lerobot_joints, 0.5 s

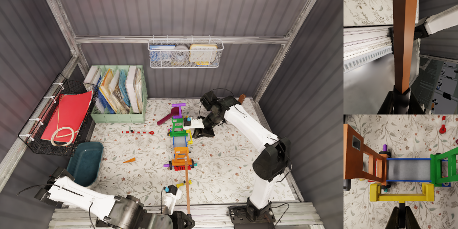R joints 27 108 106 -77 -27 -62, 314 -62 201, -7 47 -88, 100 6 -5, 7. L joints -108 53 44 -29 -18 -94, -48 6 215, 4 -81 -59, -9 -59 80, 17. Camera -107 67 894, 63 -1 -78, -2 -100 0
{"right_j1.pos": 26.7, "right_j2.pos": 108.4, "right_j3.pos": 105.8, "right_j4.pos": -76.9, "right_j5.pos": -26.6, "right_j6.pos": -61.9, "right_grip.pos": 8, "left_j1.pos": -108.2, "left_j2.pos": 53.1, "left_j3.pos": 44.5, "left_j4.pos": -28.8, "left_j5.pos": -18.5, "left_j6.pos": -94.0, "left_grip.pos": 19}

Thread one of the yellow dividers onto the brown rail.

{"right_j1.pos": 34.3, "right_j2.pos": 107.9, "right_j3.pos": 107.3, "right_j4.pos": -72.3, "right_j5.pos": -23.4, "right_j6.pos": -52.5, "right_grip.pos": 0, "left_j1.pos": -109.0, "left_j2.pos": 54.0, "left_j3.pos": 48.7, "left_j4.pos": -39.1, "left_j5.pos": -16.2, "left_j6.pos": -100.1, "left_grip.pos": 0}
